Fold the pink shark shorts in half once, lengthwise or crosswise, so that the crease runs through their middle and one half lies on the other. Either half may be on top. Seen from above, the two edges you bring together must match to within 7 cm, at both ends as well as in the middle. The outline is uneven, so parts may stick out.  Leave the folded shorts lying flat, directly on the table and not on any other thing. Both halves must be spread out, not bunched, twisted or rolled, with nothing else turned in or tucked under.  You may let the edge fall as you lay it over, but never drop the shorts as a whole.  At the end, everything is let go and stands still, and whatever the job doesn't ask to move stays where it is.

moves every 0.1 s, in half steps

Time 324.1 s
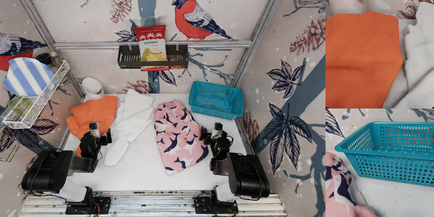C550 R566691371501517598600505498090 L404697372493528596600501507089

R471498495486496491500
R444498492473494483500
R421490490468492479492
R420496492467496476492
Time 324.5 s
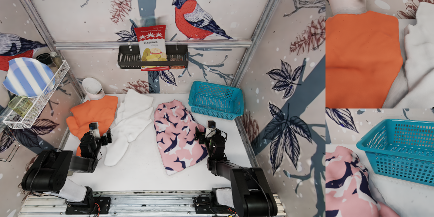C550 R554687371495524597600500505085 L404697372493528596600501507089

R430522485461502475495
R461534484465506480500
R463524485468508479495
R455508488473506478500
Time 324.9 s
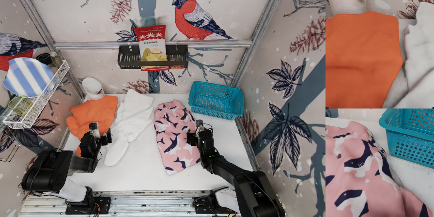C550 R543691368496541591599491509080 L404697372493528596600501507089

R433494489474502479500
R453494492481504484500
R459508490477508483500
R454518485474508481500
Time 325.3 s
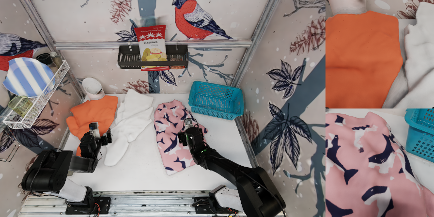C550 R532690367497551586598484513079 L404697372493528596600501507089

R434514485472504480500
R450504488480504486500
R457508489481506484492
R453514487477506483492
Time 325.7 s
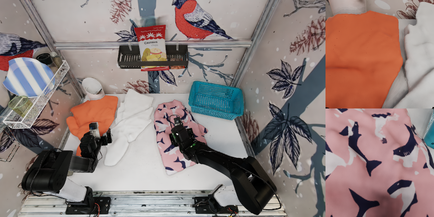C550 R521692365499560580596478518073 L404697372493528596600501507089

R432514486474502479500
R449508487481502484500
R456514486479504484495
R457524484478504481495
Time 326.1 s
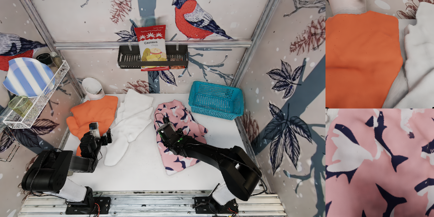C550 R509694364502569572594474523068 L404697372493528596600501507089

R439528485474502479500
R453520483480500482500
R464524483480502482500
R474528486480502482500
